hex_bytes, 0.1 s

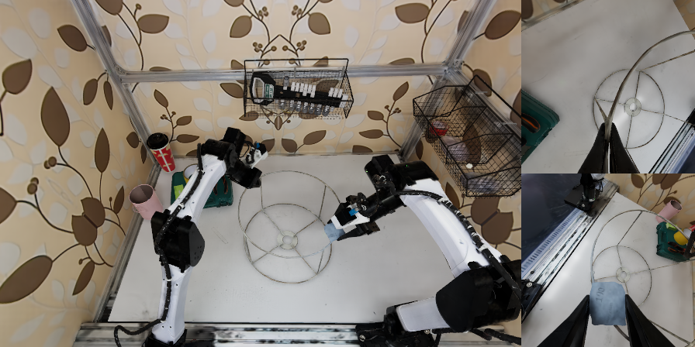R 177 629 345, -70 70 -12, -39 -23 89, 44. L -41 686 554, 47 86 20, 73 -24 -64, 3. Camera 879, -3 75 66, 100 4 0

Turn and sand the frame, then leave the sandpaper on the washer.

800800800800800800FFF804802802800800800FFF
